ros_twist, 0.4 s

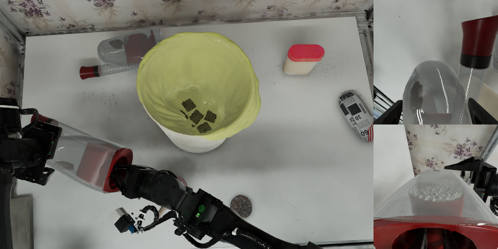R 253 195 237, 37 90 -21, -11 27 96, 19. L 296 332 243, 20 -9 -97, 94 -27 22, 80. Camera 152 -1 1013, 26 3 -97, 0 -100 -3

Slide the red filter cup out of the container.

right_twist: {linear: {x: -0.038, y: -0.094, z: 0.021}, angular: {x: 0.01, y: 0.01, z: 0.01}}
right_gripper: {position: 0.000}
left_twist: {linear: {x: 0.003, y: 0.004, z: 0.000}, angular: {x: 0.01, y: -0.01, z: 0.01}}
left_gripper: {position: 0.040}
